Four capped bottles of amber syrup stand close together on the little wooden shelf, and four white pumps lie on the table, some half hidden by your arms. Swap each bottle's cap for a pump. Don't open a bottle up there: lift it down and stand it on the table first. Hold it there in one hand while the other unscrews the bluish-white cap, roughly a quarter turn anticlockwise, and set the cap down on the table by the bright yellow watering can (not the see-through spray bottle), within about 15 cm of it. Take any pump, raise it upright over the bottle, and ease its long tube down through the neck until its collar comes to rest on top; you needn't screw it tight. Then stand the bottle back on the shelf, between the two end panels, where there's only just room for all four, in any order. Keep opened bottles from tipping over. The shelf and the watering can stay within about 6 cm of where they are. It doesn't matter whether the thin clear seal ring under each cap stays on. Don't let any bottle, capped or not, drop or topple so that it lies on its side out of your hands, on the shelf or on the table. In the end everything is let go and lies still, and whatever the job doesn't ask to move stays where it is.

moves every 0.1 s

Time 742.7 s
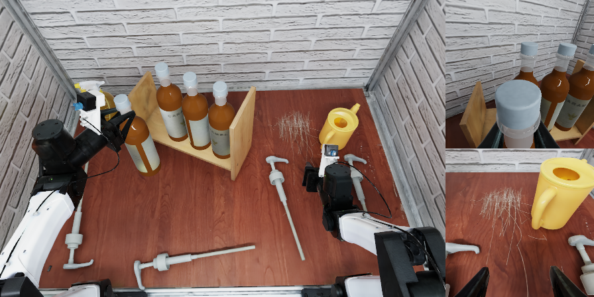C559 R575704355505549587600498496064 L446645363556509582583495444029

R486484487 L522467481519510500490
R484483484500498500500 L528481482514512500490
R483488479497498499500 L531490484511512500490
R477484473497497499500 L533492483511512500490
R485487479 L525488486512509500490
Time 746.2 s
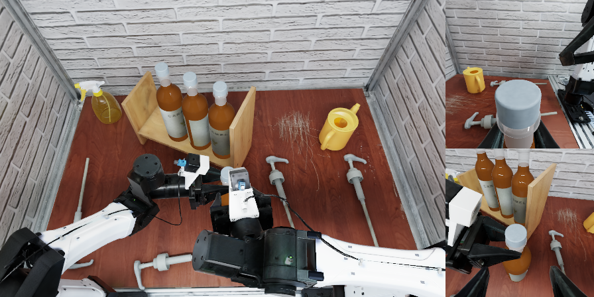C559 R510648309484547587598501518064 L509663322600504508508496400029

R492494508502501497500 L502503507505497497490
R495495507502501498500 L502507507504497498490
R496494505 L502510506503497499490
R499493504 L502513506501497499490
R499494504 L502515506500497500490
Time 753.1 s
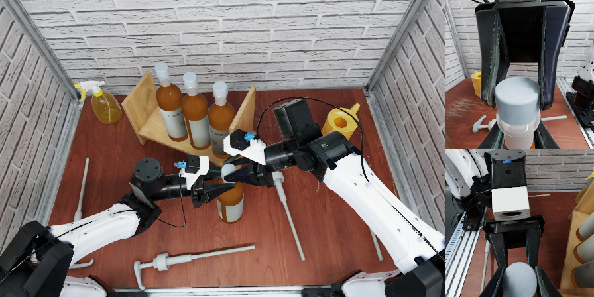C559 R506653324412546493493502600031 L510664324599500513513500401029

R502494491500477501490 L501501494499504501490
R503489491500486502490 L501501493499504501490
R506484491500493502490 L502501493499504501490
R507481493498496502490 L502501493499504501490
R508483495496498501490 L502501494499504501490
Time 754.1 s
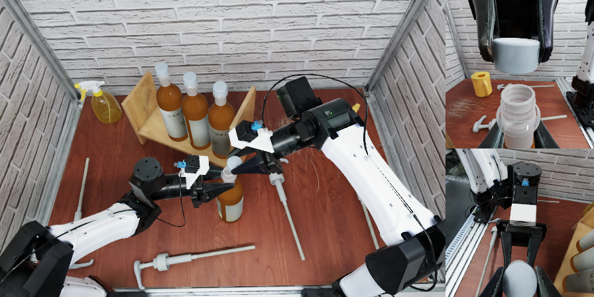C559 R509645324413547483479496598031 L510664324599500513513501401029

R503491496494498502490 L501501495499503501490
R502494494493498502490 L501501495498503501490
R500495494493498502490 L501501495
R499496494493498503490 L501501496
R498496495494498503490 L501501496
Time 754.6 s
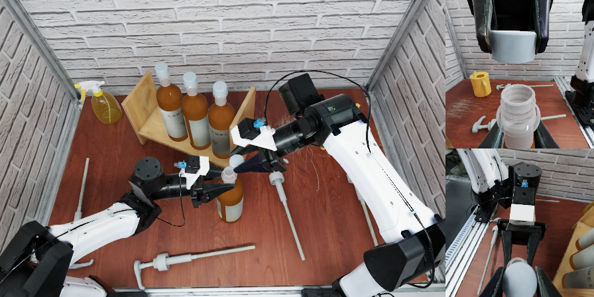C559 R510644324414548483479496598031 L510664324599501511511502401029

R498496495494498503490 L501501496
R498496495494498503490 L501501497
R498497496495499502490 L501501497
R499497497496499502490 L501501497
R499497498 L500501497
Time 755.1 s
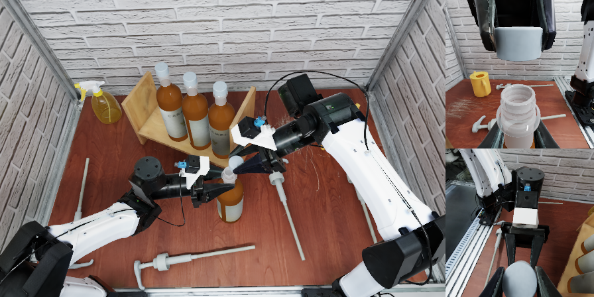C559 R510643323413545479477501597031 L510664324599501511511502401029

R500498499 L500501497
R500500500 L500502497
L500501498
L500501498
L500501498
L500501498
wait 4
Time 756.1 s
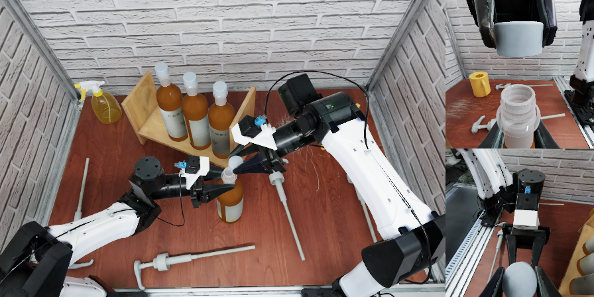C559 R510643323413544479477502597031 L510664323599501511511502401029

R506503504501503499490
R512504506501506499490
R524508511501512498490
R534511512501517497490
R530506509502516498490
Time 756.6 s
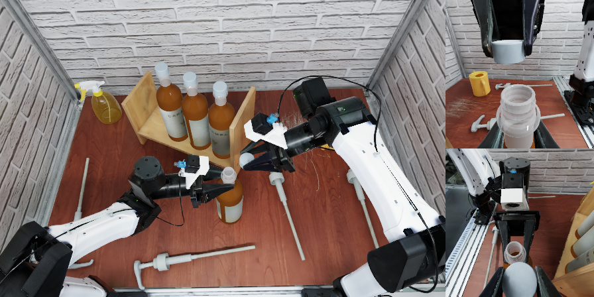C559 R517646327411545489489504599031 L509664324599501511511501401029

R530507510504517497490
R531511513503518497490
R527514512502517496490
R530516516502518496490
R530518517502519496490
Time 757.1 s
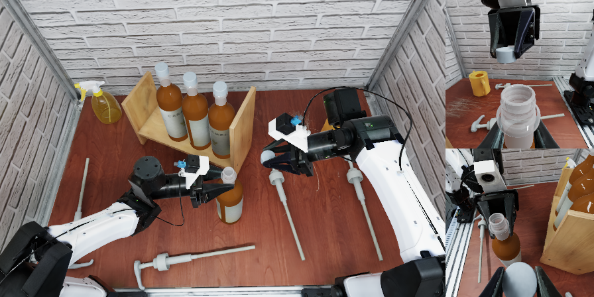C559 R529651332412547508511504599031 L509664324599501511511500401029

R527517514502517496490
R529519516502519496490
R530520518503519496490
R528519517503518496490
R530520520503519496490
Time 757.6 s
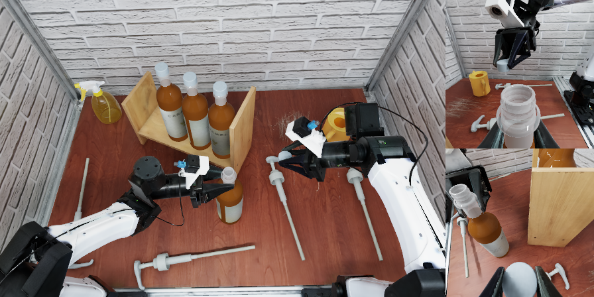C559 R540660337418551526533505594031 L509664323599501511511500401029

R530521521503520496490
R529520520503519496490
R530520521503519496490
R531520523504520496490
R531519523504519496490
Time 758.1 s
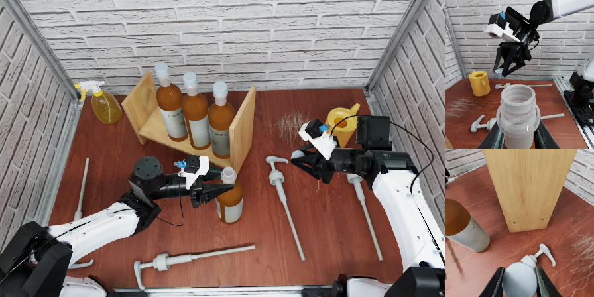C559 R551671343427554542553506585031 L509664323599501511511500401029

R532520524504520496490
R533519526504521496490
R532519524503520496490
R533520526503521496490
R534522528503522496490
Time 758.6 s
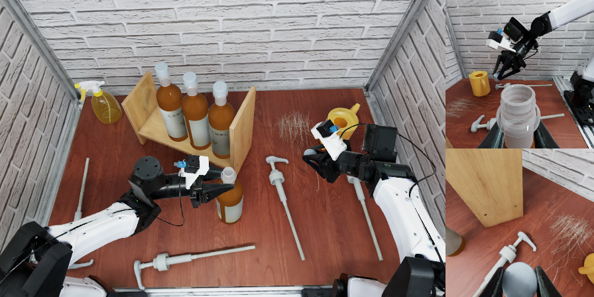C559 R562679350440556557571505571031 L509664323599501511511500401029

R531523526502521496490
R532524526502522496490
R533523527502523496490
R530519524503521496490
R531522523502523496490
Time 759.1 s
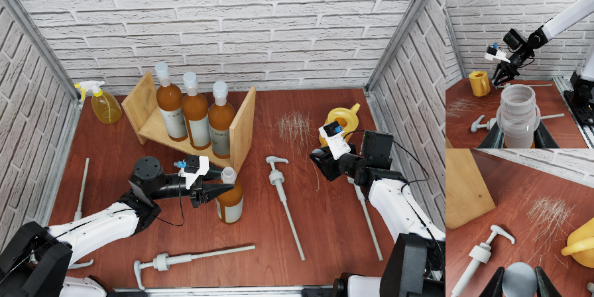C559 R571691357455560566585505553031 L509664323599501511511500401029

R531524524502525496490
R527519520503522497490
R526522520502523497490
R527523520503526496490
R521516517503521496490
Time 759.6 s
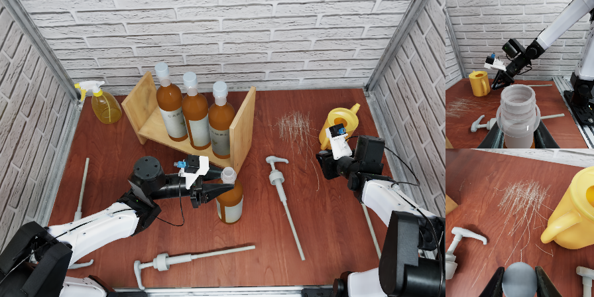C559 R579703363474565572595504530031 L509664323599501511511500401029

R518521515503522496490
R517519515503522496490
R515518513504520497490
R513517510504517497490
R512512509505514497490
